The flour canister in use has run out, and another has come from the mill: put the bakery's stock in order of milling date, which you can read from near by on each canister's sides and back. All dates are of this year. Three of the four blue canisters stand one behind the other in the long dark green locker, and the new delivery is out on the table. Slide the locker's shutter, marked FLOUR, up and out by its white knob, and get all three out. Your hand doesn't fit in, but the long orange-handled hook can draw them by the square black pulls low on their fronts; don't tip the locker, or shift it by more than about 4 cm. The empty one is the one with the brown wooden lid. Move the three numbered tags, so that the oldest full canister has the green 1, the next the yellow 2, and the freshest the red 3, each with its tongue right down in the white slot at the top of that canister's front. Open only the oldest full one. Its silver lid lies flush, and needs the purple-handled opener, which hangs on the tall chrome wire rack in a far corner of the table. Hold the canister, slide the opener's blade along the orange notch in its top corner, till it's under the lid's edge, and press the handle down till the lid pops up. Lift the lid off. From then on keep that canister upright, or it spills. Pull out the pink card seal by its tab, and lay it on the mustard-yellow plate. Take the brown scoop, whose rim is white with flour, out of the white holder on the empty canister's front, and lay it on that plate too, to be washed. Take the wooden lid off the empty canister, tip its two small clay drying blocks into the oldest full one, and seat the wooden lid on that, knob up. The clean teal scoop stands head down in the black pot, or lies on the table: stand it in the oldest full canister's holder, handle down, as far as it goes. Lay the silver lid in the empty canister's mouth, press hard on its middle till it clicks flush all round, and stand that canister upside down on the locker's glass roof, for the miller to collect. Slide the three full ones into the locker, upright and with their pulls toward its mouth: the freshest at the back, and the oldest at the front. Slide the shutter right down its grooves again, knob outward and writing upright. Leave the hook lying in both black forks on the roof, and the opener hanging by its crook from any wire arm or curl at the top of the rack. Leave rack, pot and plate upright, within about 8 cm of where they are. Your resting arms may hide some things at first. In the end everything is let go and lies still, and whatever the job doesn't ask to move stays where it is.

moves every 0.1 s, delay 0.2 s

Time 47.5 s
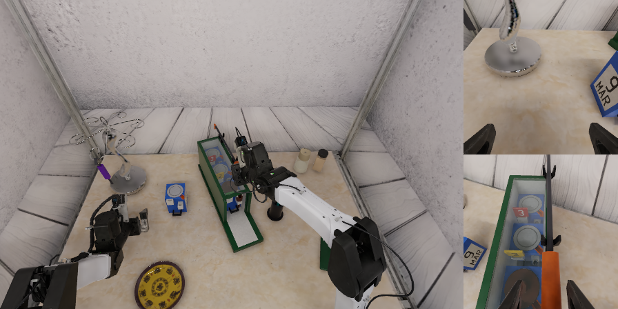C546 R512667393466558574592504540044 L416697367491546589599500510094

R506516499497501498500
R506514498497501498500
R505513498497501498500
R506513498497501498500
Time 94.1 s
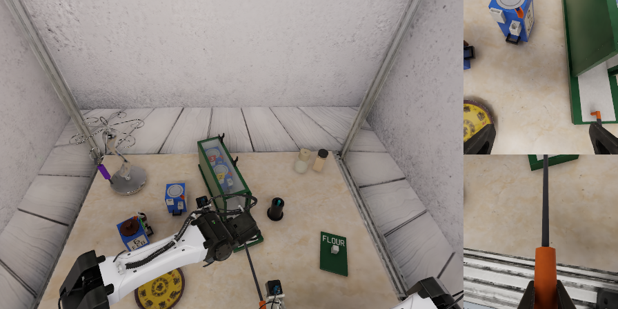C546 R529688285480579557598513517020 L487678339476580555592502538094

R510493505500499491490
R513486504501499490490
R517477502501500489490
R524473504502500486490
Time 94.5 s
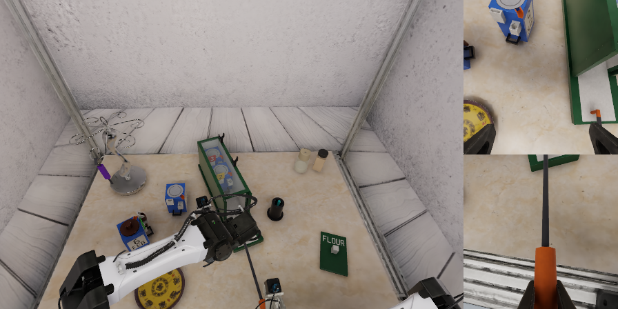C546 R529686285479580556598513517020 L487678339476580555592502538094

R519476503502500489490
R513481502502500492490
R512490502502500492490
R513495503502500492490
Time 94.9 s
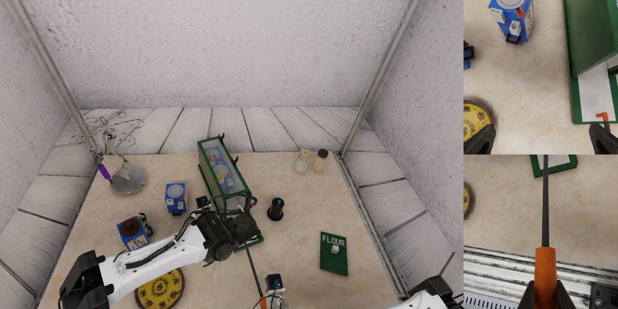C546 R529679285479580556598513517020 L487678339476580555592502538094

R515499504502500491490
R515499503502500491490
R514499503502500491490
R514499503502500491490
R513499503502500492490
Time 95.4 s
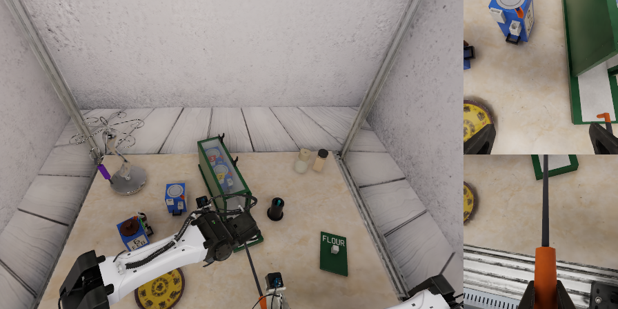C546 R529678285479580556598513517020 L487678339476580555592502538094

R510499502502500493490
R507500502501500495490
R504500502501500497490
R502499501
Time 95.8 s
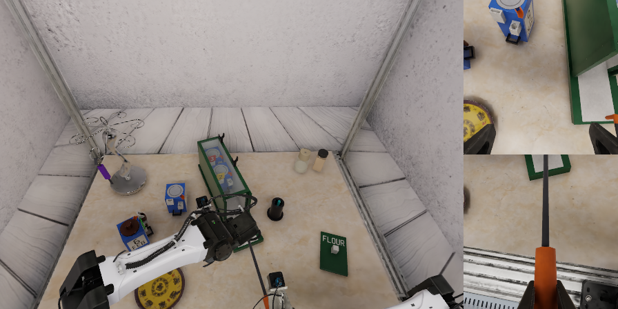C546 R531677286485581557598506518020 L487678339476580555592502538094

hold
hold
hold
hold
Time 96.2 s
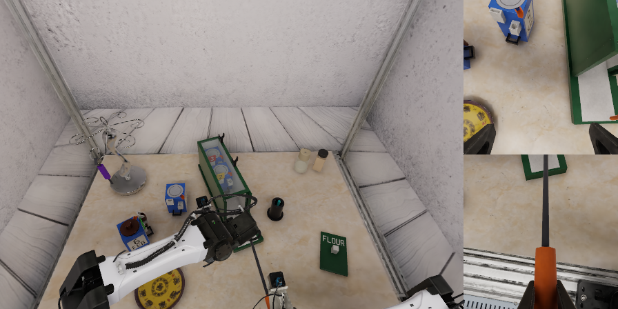C546 R532677286486581557598505518020 L487678339476580555592502538094

R497503505502499502490
R496505509505498502490
R492510517509496504490
R490514525513495506490
R489516530516494507490
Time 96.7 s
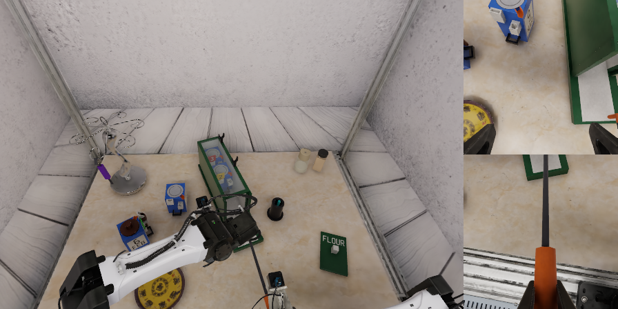C546 R531679287485580559598505519020 L487678339476580555592502538094

R487515531517494508490
R485513531516494507490
R484511531515493507490
R484507530513493506490
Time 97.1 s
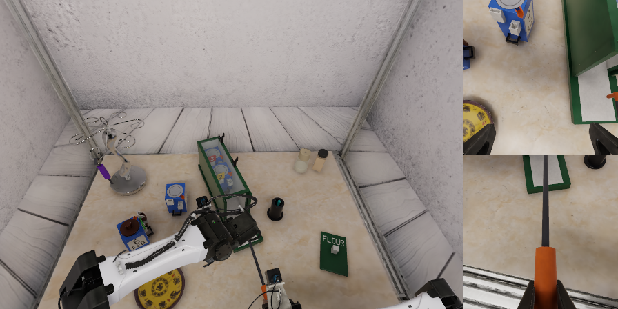C546 R531686296480571567597504524020 L487678339476580555592502538094

R485504529510492505490
R485501529508492504490
R486500529506492504490
R486500527505492504490
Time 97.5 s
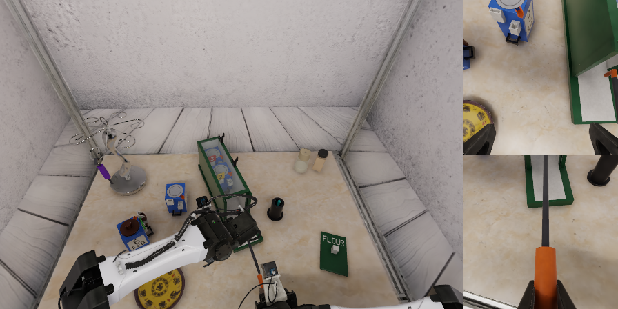C546 R530689305476565572596503529020 L487678339476580555592502538094

R484501526504491505490
R483502525503491505490
R483502525503490506490
R483501526503490506490
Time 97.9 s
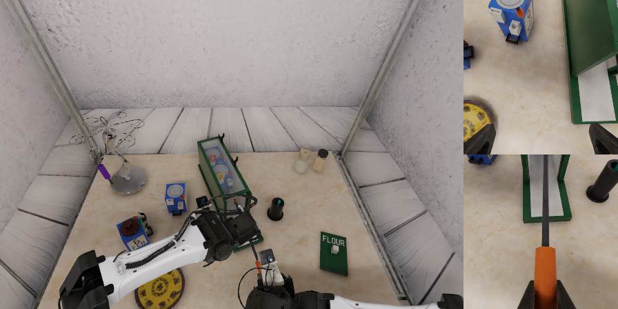C546 R530690314475563574595500532020 L487678339476580555592502538094

R484501527503489507490
R481499527503487507490
R478497527504484507490
R486502521502490506490
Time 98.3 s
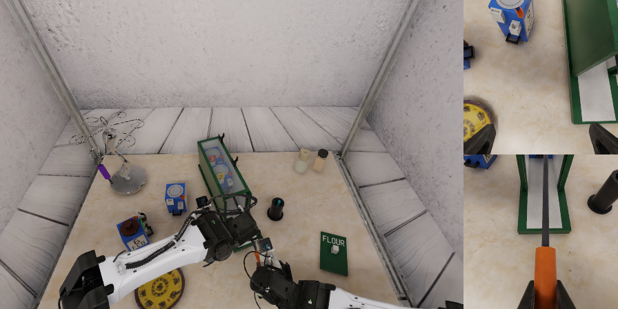C546 R530692323472562573593500536020 L487678339476580555592502538094

R496506516500497505490
R497505508500499505490
R494502504500499506490
R491499502501498507490
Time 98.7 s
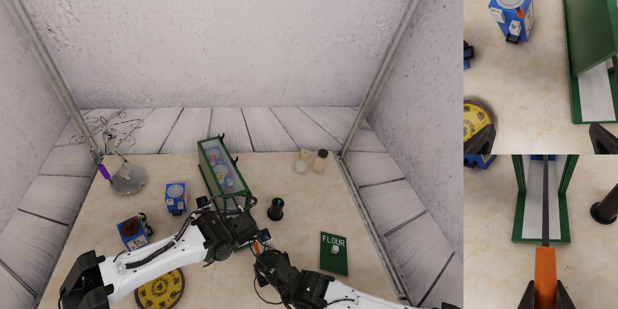C546 R531694329471564572592499538020 L487678339476580555592502538094

R490497502502498507490
R491497503502498507490
R491497503502498507490
R492496503502498506490
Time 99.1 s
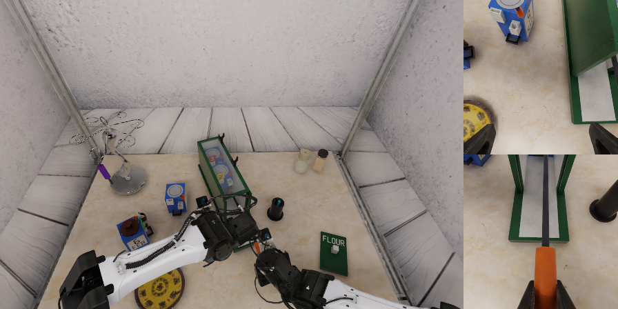C546 R530695329470564571592500539020 L487678339476580555592502538094

R492495503502499505490
R494494503502499504490
R496496502502500503490
R498498501
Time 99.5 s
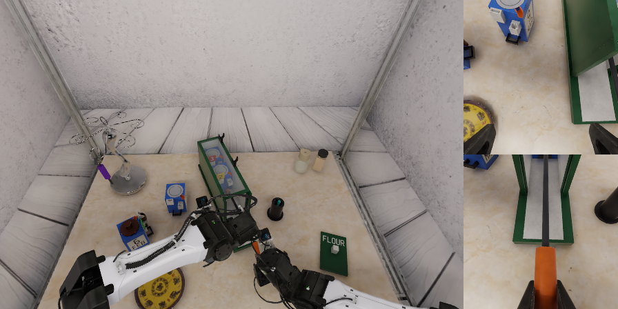C546 R529695329467562571592503540020 L487678339476580555592502538094

hold
hold
hold
hold
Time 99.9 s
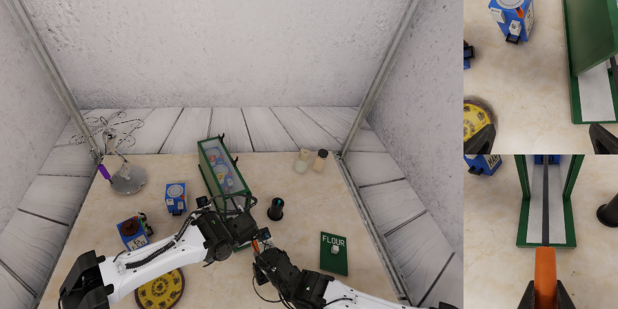C546 R528694330465561571591505540020 L487678339476580555592502538094

R500500503
R498501507
R494501512501499500490
R491500517
R490498517
R490495515502499502490
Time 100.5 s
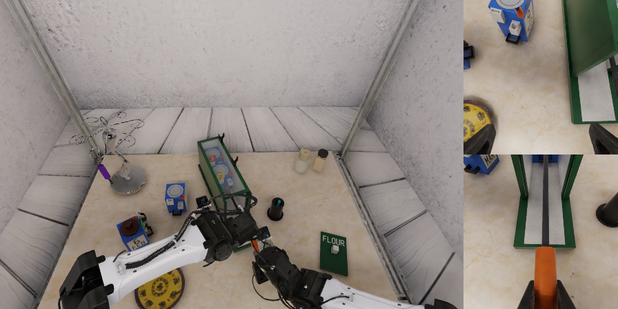C546 R528696332467562571592503539020 L487678339476580555592502538094

R491492512502499503490
R492491509502499502490
R493492507
R494493505
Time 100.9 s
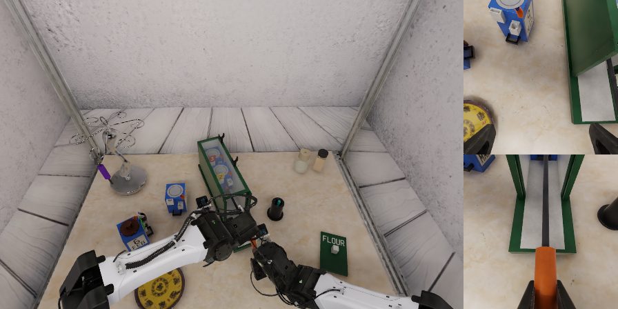C546 R528697334468562571592503539020 L487678339476580555592502538094

R493496505
R493499506502499503490
R492504506502500503490
R493509506502500503490
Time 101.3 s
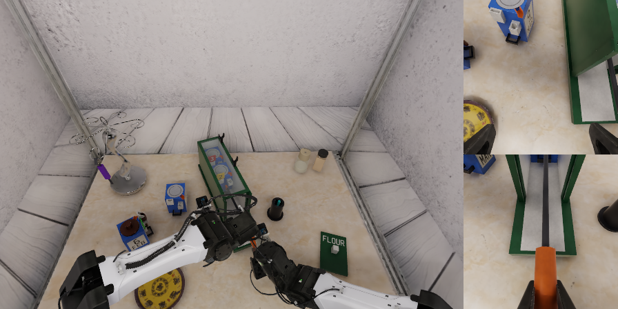C546 R527697335467561572592503539020 L487678339476580555592502538094

R494514505502500503490
R494515505503500503490
R497515502501500501490
R500515500499500499490
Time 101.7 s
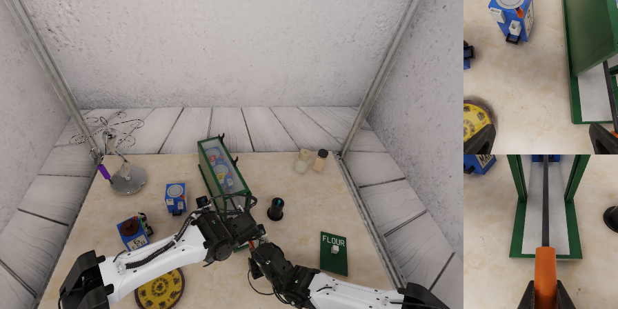C546 R526702336466560572592504540020 L487678339476580555592502538094

R501509500
R501506500
R500503500
R500502500
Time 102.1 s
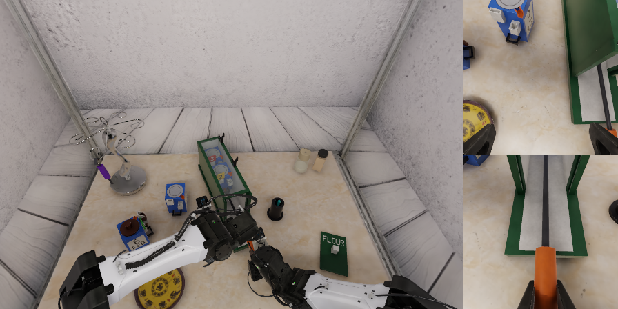C546 R526705335467561572592504539020 L487678339476580555592502538094

R500502500
R500503500
R500503500
R500502500
hold
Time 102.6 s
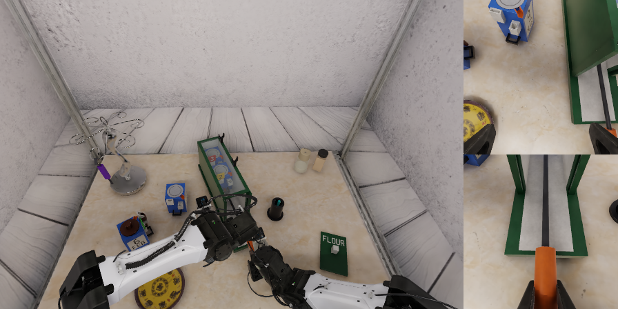C546 R526706335467561572592504539020 L487678339476580555592502538094

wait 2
R501500496
R503500493498501499490
R505499488497502499490
R507499485496504498490
R508499482496504498490
R508499482496504497490
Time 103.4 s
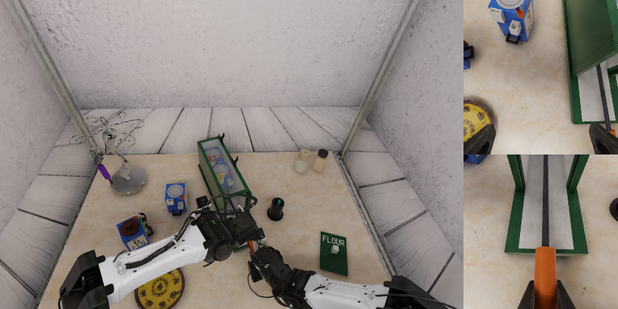C546 R526705334467561571592505539020 L487678339476580555592502538094

R509498483496504497490
R509499483496505496490
R509498483496505496490
R509498484496505496490
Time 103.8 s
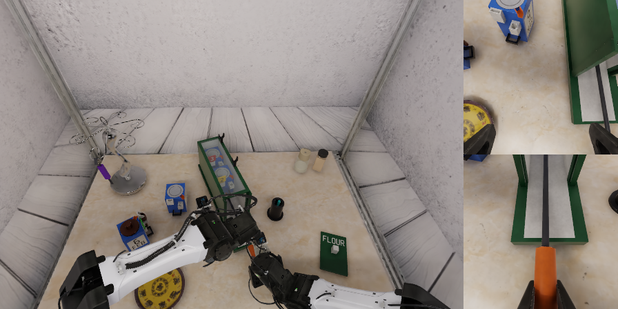C546 R527704329468563571593505537020 L487678339476580555592502538094

R509497484496504496490
R510497484496504496490
R510497483496504496490
R510497483496504496490
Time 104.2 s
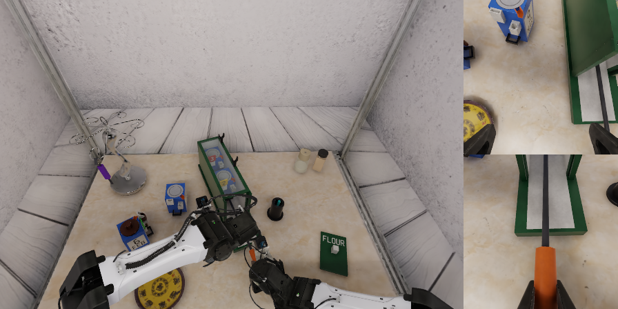C546 R527703325470564570593506535020 L487678339476580555592502538094

R510497483496504496490
R510497484496505496490
R510496484496505496490
R510496484496505496490
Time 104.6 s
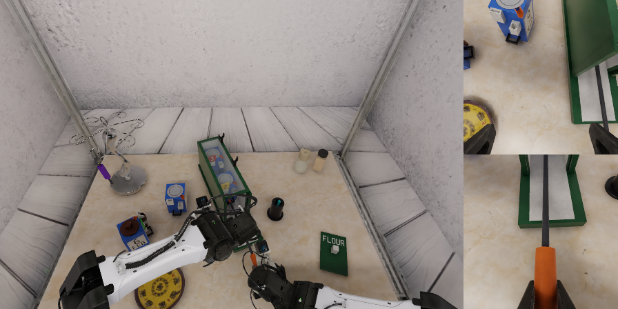C546 R527702321471566570594506534020 L487678339476580555592502538094

R511496483496504496490
R512496483496504495490
R512496483496504495490
R512496483496504495490
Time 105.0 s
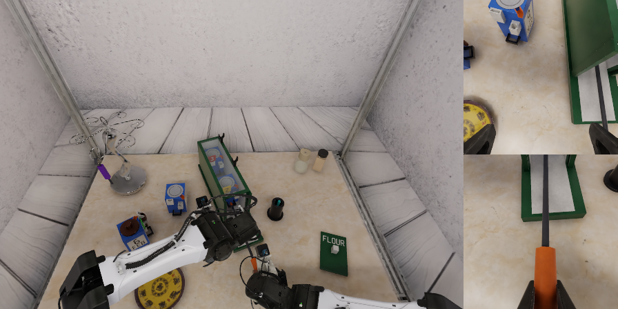C546 R528700317472567569595507531020 L487678339476580555592502538094

R513496483496504495490
R513496483496504495490
R513496483496504495490
R513496483496504495490
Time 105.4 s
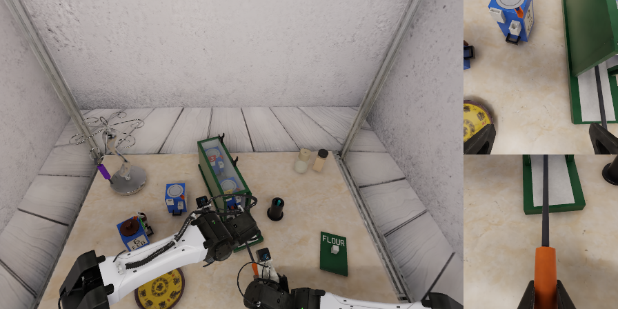C546 R528699313474569567595508530020 L487678339476580555592502538094

R514495483496505495490
R514495483496505495490
R515495483496505495490
R515495483496504494490
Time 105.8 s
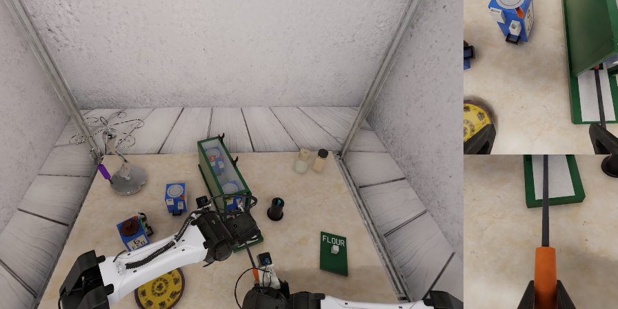C546 R528697308475571566596509527020 L487678339476580555592502538094

R515495483496504494490
R515495483496504494490
R515495482496504494490
R516495482496505494490
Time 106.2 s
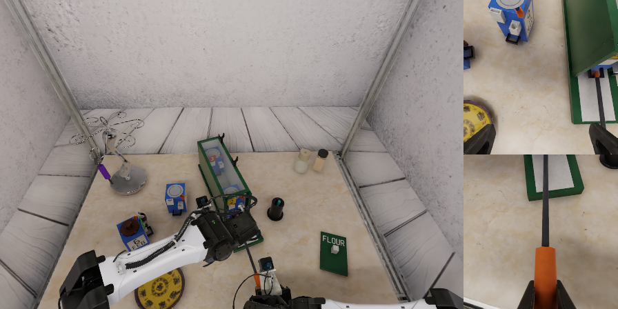C546 R528695304476572565596510525020 L487678339476580555592502538094

R516495482496505493490
R516495483496505493490
R517495482496505493490
R518495482496505493490
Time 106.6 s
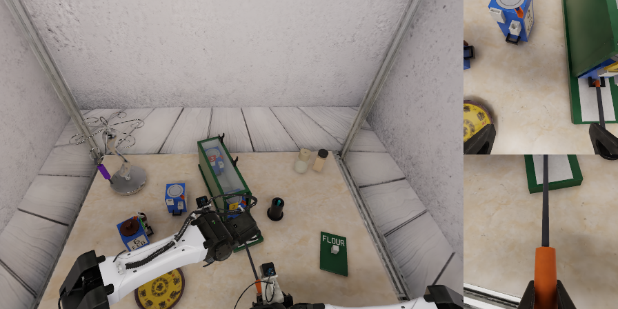C546 R528694299477574563597510523020 L487678339476580555592502538094

R518494481496505493490
R518494481496505493490
R518494480495505493490
R519493480495505492490
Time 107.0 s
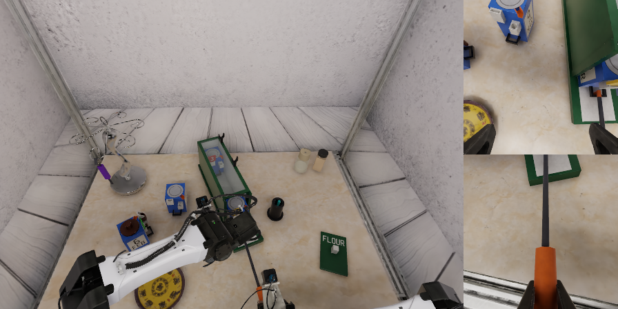C546 R529692293479576562597510520020 L487678339476580555592501538094

R519493481495505492490
R519494482495505492490
R517495485496504492490
R516496488497502493490
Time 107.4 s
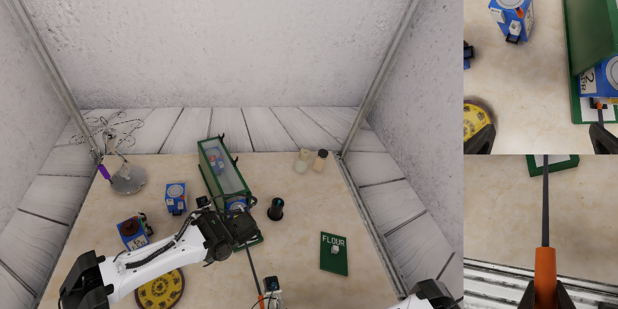C546 R529690288481578560598511518020 L487678339476580555592502538094

R514497493497501493490
R513498496498500493490
R510498500498499493490
R507498502498499494490
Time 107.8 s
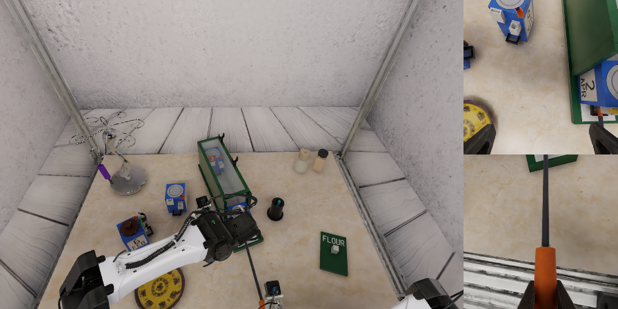C546 R529689286481578559598511517020 L487678339476580555592501538094

R510491502498499493490
R512484502498499492490
R517475501499499491490
R523469502501500489490
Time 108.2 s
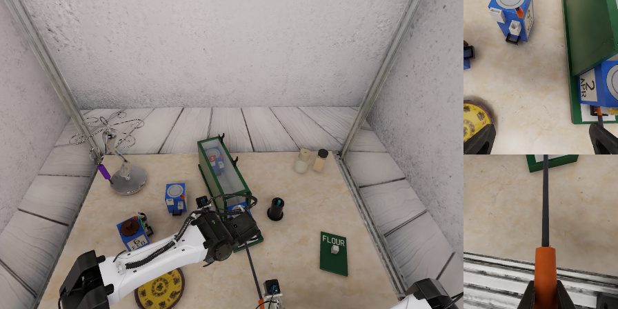C546 R529688286481579558598511517020 L487678339476580555592501538094

R518471502502499491490
R512474502502499495490
R512483503502500495490
R513489503502500494490
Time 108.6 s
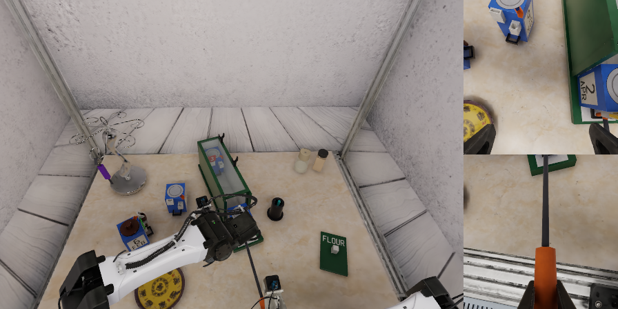C546 R528681285482581556598510517020 L487678339476580555592501538094

R514492503502500494490
R514493503502500494490
R513493503502500494490
R513493503502500494490
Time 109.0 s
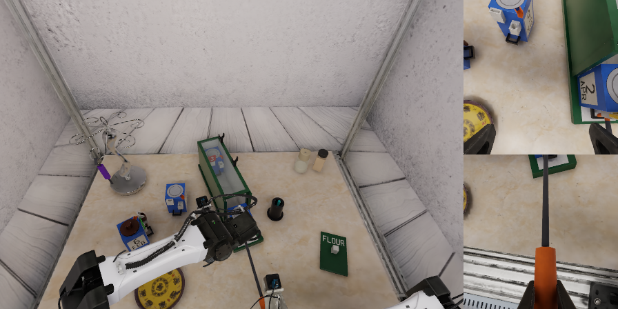C546 R528680285482581556598510517020 L487678339476580555592501538094

R512494503502500495490
R511496503502500495490
R509498502502500496490
R505498502
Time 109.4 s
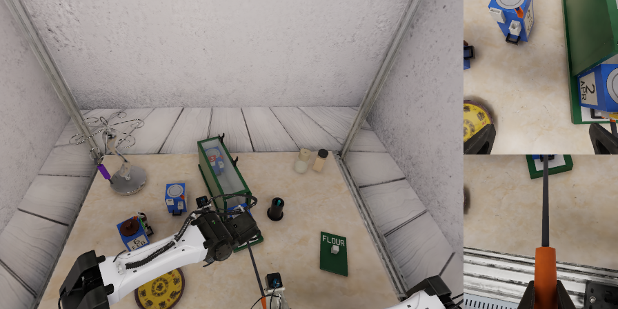C546 R530679286484581557598507517020 L487678339476580555592501538094

R503498502
R502498502
R502498502
R501499502
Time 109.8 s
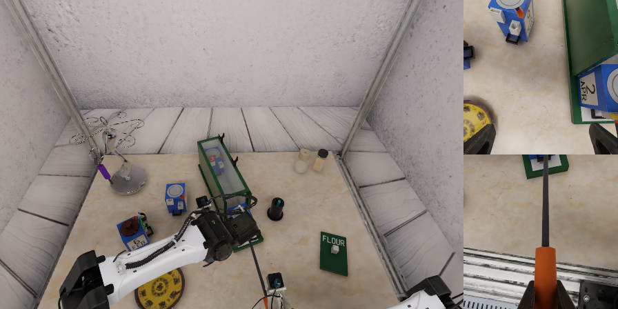C546 R531679286486581557598505517020 L487678339476580555592501538094

hold
hold
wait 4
R502500498 L506498500
R503499494500501500490 L512495501
